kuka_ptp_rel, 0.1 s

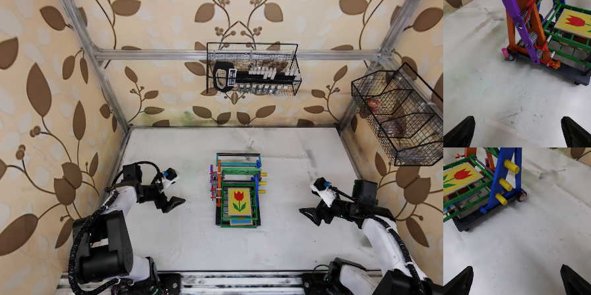R joints -17 58 33 -36 -48 -53, 245 -249 133, 53 61 -59, 75 -66 -2, 93. L joints 12 83 44 -31 51 65, 298 236 113, 38 -72 -58, -88 -47 1, 92. Camera -130 63 898, 63 0 -77, 0 -100 0

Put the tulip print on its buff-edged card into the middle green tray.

END
